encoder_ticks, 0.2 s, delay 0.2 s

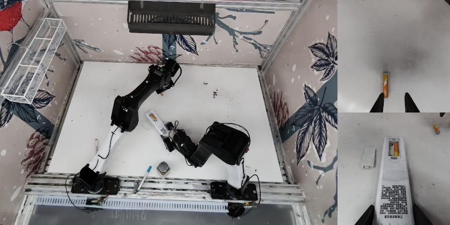R joints 54 113 27 57 13 6, 265 2 12, 66 56 -50, 64 -77 0, 49. L joints -31 154 148 -63 -17 -64, 528 41 57, 43 10 -90, 55 -82 17, 28. Camera -134 -8 945, 49 0 -87, 4 -100 2
2660,3338,2350,2694,2197,2122,49,1695,3803,3737,1329,1851,1316,28

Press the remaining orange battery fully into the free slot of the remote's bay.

2661,3347,2346,2634,2196,2119,25,1695,3825,3738,1328,1841,1314,30
